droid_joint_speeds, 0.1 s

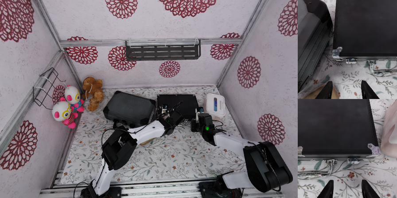R joints 12 83 34 4 10 11, 363 -255 76, 73 -3 -68, -4 -100 0, 44. L joints -54 121 90 -30 -32 -42, 370 -51 99, 69 -4 -72, -5 -100 0, 46. Camera -95 71 868, 65 -3 -76, -5 -100 0

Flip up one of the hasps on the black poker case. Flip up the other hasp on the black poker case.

[0.00, 0.00, 0.00, 0.00, 0.00, 0.00, 0.53, -0.04, 0.15, 0.12, 0.02, -0.01, -0.03, 0.53]
